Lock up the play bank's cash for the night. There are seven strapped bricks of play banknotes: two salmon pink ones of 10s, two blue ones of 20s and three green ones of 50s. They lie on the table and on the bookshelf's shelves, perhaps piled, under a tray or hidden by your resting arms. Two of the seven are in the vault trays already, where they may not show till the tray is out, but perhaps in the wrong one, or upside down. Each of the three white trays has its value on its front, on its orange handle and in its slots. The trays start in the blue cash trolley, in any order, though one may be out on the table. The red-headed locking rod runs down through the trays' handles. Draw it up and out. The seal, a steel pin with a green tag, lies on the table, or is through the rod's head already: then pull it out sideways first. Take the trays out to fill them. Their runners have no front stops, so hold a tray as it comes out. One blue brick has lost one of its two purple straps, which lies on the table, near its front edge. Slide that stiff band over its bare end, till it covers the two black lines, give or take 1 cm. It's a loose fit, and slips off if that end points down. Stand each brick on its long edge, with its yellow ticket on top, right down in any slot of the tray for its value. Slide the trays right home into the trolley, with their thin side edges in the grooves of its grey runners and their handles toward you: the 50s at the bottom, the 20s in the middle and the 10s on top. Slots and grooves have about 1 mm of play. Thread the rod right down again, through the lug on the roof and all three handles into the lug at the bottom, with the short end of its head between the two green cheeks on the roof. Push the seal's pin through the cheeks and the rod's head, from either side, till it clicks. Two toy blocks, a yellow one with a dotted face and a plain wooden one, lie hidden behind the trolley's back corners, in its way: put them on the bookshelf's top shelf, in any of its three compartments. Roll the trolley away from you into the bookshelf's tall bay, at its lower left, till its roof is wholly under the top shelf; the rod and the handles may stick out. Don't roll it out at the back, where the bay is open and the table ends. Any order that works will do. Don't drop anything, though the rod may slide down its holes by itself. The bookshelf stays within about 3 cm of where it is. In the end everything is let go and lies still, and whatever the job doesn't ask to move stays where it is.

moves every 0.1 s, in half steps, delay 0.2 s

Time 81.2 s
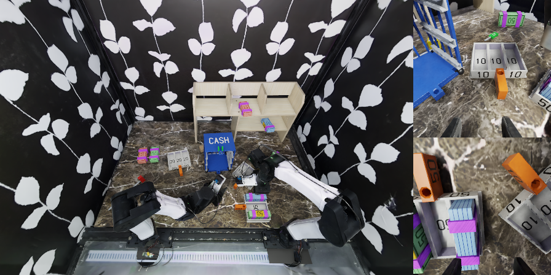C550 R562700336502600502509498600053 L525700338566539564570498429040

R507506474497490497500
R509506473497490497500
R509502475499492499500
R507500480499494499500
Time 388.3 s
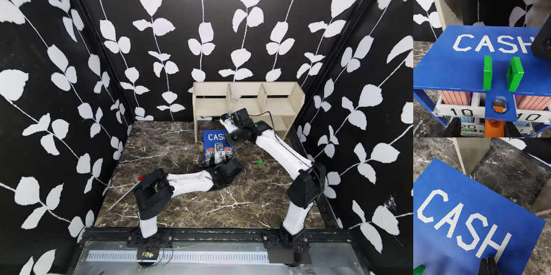C550 R530667391468582547584502554002 L519679371491535593599497511041

R507510498 L484502440492496506500
R507510498 L474498433493492507500
R507510498 L481472432499494501500
R507510498 L491444435505496494500
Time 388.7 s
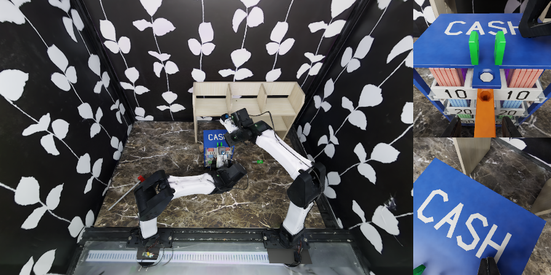C550 R530667391468582547584502554002 L521682365493539592600500507041

R507510498 L504424433508500488500
R507510498 L502434453508498488500
R507510498 L470446462505506494500
R507510498 L443456465503514500500
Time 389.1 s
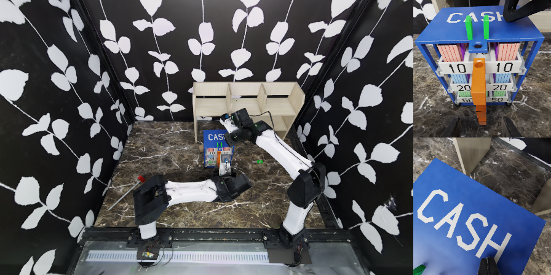C550 R530667391468582547584502554002 L524678354497540592600500504041

R507510493 L416460467502526504517
R508508485 L415460472500538503517
R508508483 L440472483499534501509
R509510475 L445484496499540501500
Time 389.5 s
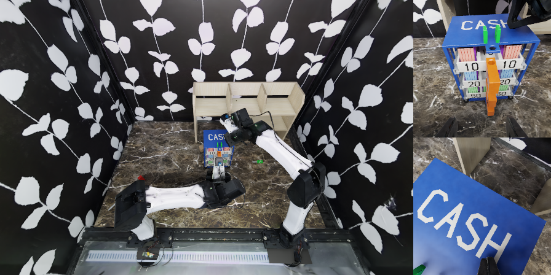C550 R530667391468582547584502554002 L515673347504539592600500496053

R510510468 L445496504499546501500
R510510468 L453504504500540503500
R510510466 L471498517504548498500
R511510461 L489500533505556494500
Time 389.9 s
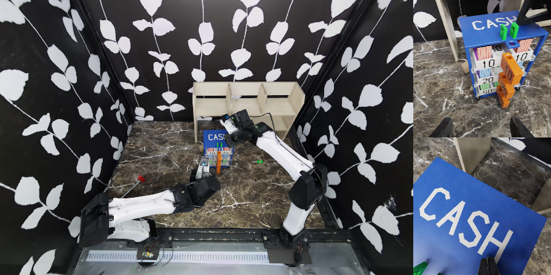C550 R530666390467582548584502554002 L502672346519541589598501479058

R512510457494502497500 L488518552508562497500
R512510454494502497500 L504516558512568495500
R511510464494502497500 L530500535514562494500
R513510468493500496500 L540502533514562494500
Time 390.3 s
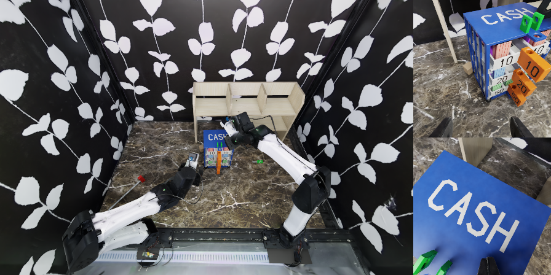C550 R530666387467581548584502554002 L493675353531542585594501466058

R513510468494500495500 L539508538514558494500
R511510464494500495500 L525522553513556498500
R511512467494500495500 L517534550508552500500
R513510474493500496500 L521528543507552498500
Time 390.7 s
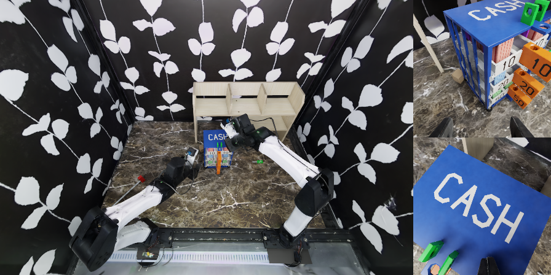C550 R530666384467581548584502554002 L492682364550543575583501444058

R512512481494500497500 L522518547508550497500
R513510482494500497500 L522496539511542494500
R513510482494500497500 L519496544512540495500
R512510481493500496500 L517502550512540495500
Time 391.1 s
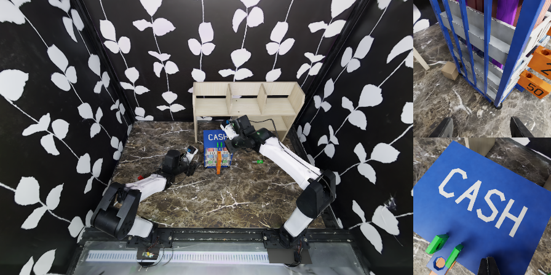C550 R530666382467581548584502554002 L491695372561549562571499430058

R512510481493500496500 L512514565511542497500
R513510482493500496500 L509508546511534497500
R513510482493500496500 L508516536503536497500
R513510482493500496500 L506528529497538497500
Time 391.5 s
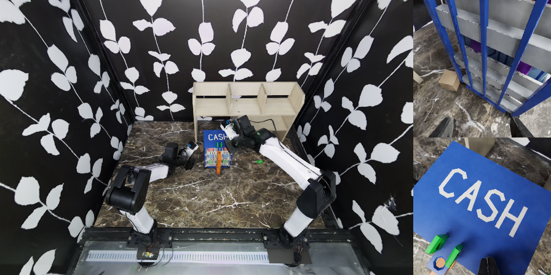C550 R530666382467581548584502554002 L491700382569549552560500420058

R512510481493500496500 L502546540490540499500
R513512482493500496500 L500540518489530498500
R513510482493500496500 L502526515491524498500
R513510482493500496500 L504510520496520496500
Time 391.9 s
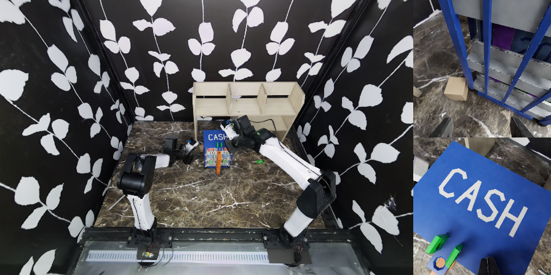C550 R530666382467581548584502554002 L491705391575550543550501413058

R513510482493500496500 L502504537500516494500
R512510481493500496500 L496506534500512494500
R512510481493500496500 L495508520497510494500
R513512482493500496500 L498504514497510494500
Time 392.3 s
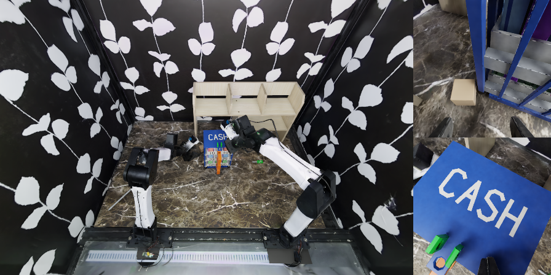C550 R530666382467581548584502554002 L491709398577552536542500409058

R513510482493500496500 L501500511497510494500
R513510482493500496500 L499498510498508493500
R512510481493500496500 L499498507498508493500
R512510481493500496500 L499500507497506494500
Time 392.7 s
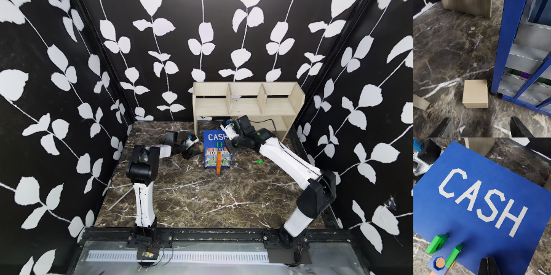C550 R530666382467581548584502554002 L490711402578553534541500409058

R512510481493500496500 L499500510497506494500
R513512482493500496500 L498498509497506492500
R513510482493500496500 L497498503497504492500
R512510481493500496500 L497496497497504492500
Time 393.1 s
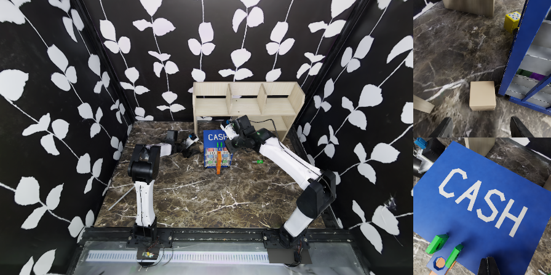C550 R530666382467581548584502554002 L490712404578553534540500408058

R513510482493500496500 L500494494495504493500
R513510482493500496500 L500494494497506492500
R513510482493500496500 L500494494497506492500
R513510482493500496500 L501494496498504493500
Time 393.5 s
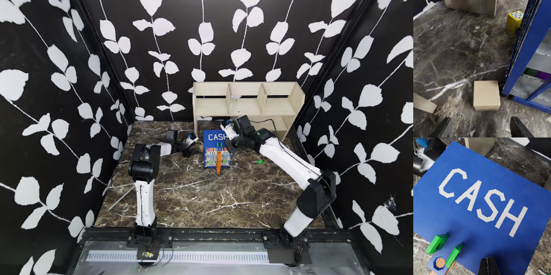C550 R530666382467581548584502554002 L490712405578553534540500408058

R513510482493500496500 L501494496497504494500
R512510481493500496500 L501496496
R512510481493500496500
R513510482493500496500
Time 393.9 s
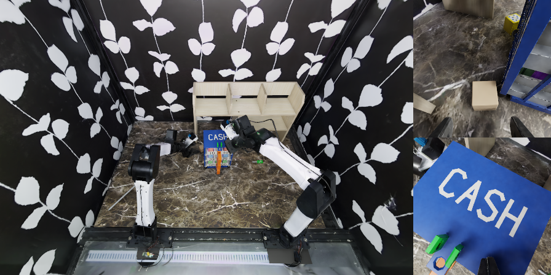C550 R530666382467581548584502554002 L490712405580551532538498408058

R513510482493500496500
R513510482493500496500
R512510481493500496500
R512510481493500496500
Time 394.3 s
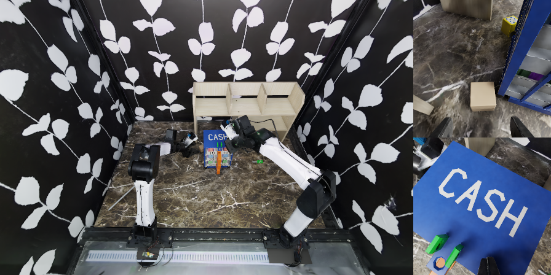C550 R530666382467581548584502554002 L490711404581551531537497407058

R513510482493500496500
R512492484493500496500
R512472484491500495500
R508452494499512499500
R502434513510524504500
R497430519522538509500
R492420530535552512500
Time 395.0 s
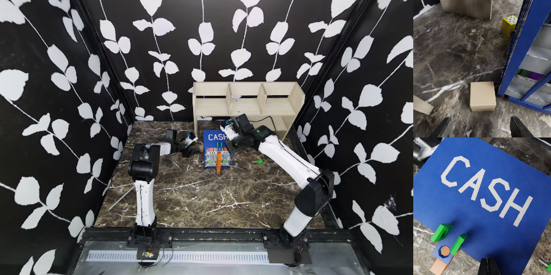C550 R531667380470586542584503554002 L490711404581551531537497407058

R485400540551562519540
R481394542558568523540
R481396536558570525533
R485398535558570525514
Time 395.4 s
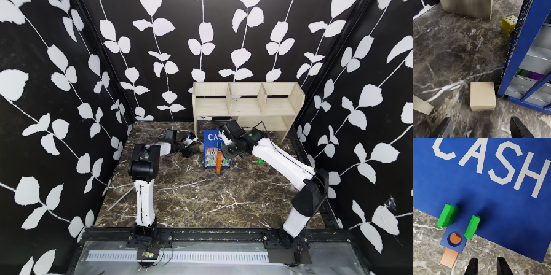C550 R530671373483591539591499542021 L490711404581551531537497407058

R492400541552558526507
R490404547547544526500
R481406551545530527500
R473402551544522529500
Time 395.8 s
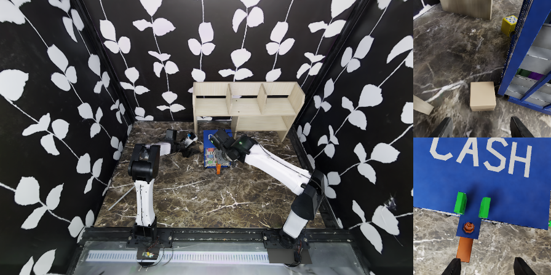C550 R528670368499586551598491517054 L490711404581551531537497407058

R468398547543518530500
R466398547543516530500
R466400547541514532500
R465402544540514531500
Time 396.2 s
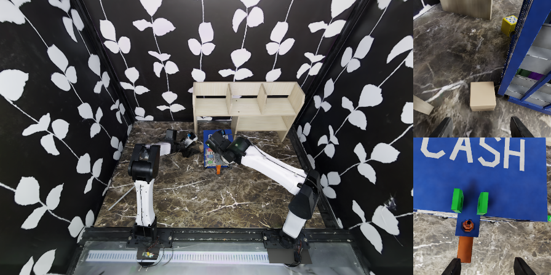C550 R527670367503585552599490510054 L490711404581551531537497407058

R468402547540512531500
R471402550540512531500
R477402552540512531500
R479402553540512531500
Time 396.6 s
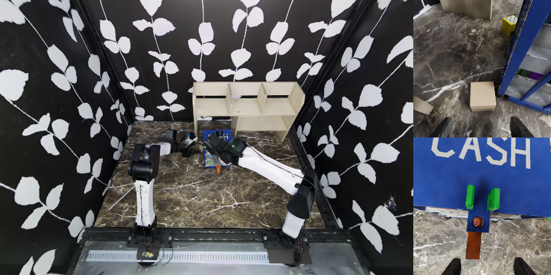C550 R525670366504585553599489509054 L490711404581551531537497407058

R479402553538510532500
R476402554538510532500
R477410549537508531500
R478424539531506528500
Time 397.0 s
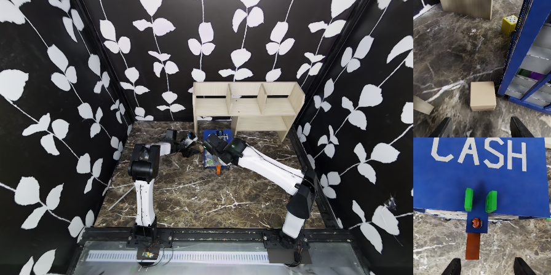C550 R525669366505584554599489508054 L490712404580551531537497407058

R482440529522504523500
R483456522518502519500
R484472518511500515500
R489488512508500510500
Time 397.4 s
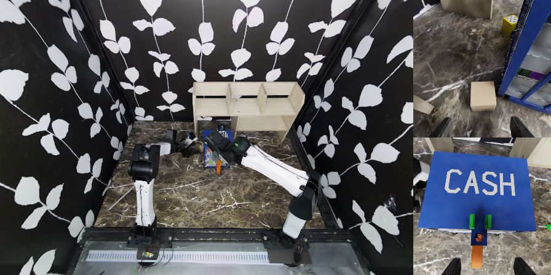C550 R523660370500577564600496505054 L490712404580551531537497407058

R493498507
R496504502
R499508499
R503510497
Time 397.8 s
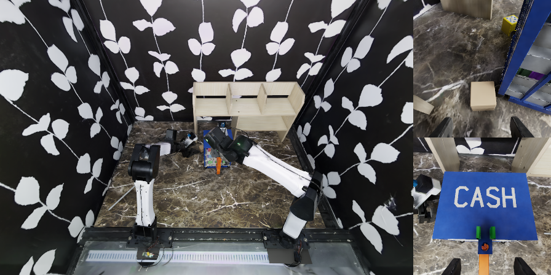C550 R522657371496574568600502504054 L490712404580551531537497407058

R503510497
R503510497
R501504499
R500504497
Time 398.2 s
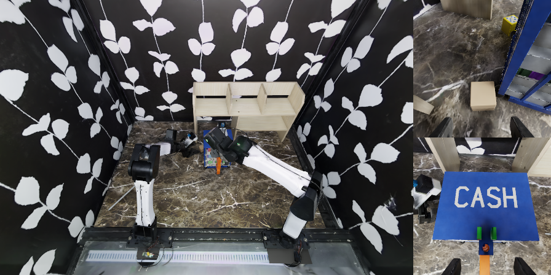C550 R522657372496574568600502504054 L490712404580551531537497407058

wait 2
R495508517501500501500
R492512530504498504500
R488516540506498505500
R486524536
R482524529
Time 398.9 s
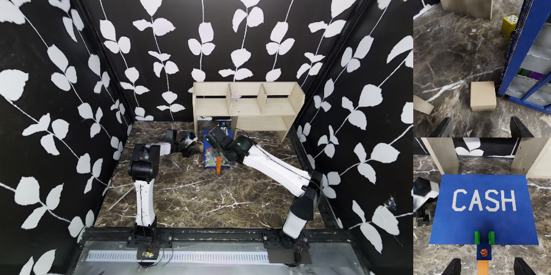C550 R522658373496573568600502503054 L490712404580551531537497407058

R483530522499496501500
R483530519
R485532516
R487538515493498496500
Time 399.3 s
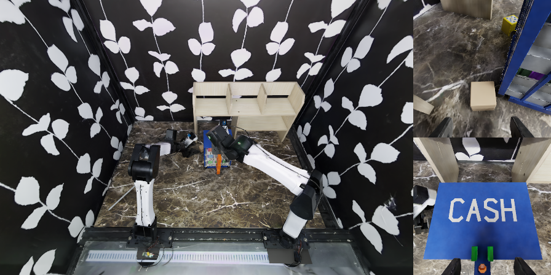C550 R523659377495571570600504503054 L490712404580551531537497407058

R488544513491498495500
R491546513491500495500
R489538509493498496500
R488530508494498497500
